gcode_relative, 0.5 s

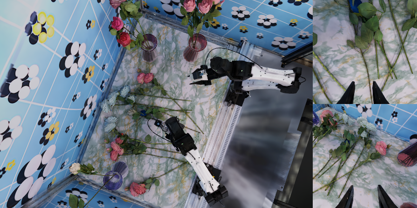R 305 -199 243, 69 43 -58, 56 -83 5, 36. L 311 68 156, 27 -15 -95, -12 -98 13, 26. Camera 405 40 1210, 2 -6 -100, -93 -36 0

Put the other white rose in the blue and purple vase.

T1 G91 G1 X-32.2 Y-0.7 Z-5.2 A-0.9 B2.7 C8.4 S36.2
T2 G91 G1 X13.4 Y-18.8 Z-23.8 A3.4 B4.9 C8.2 S25.5
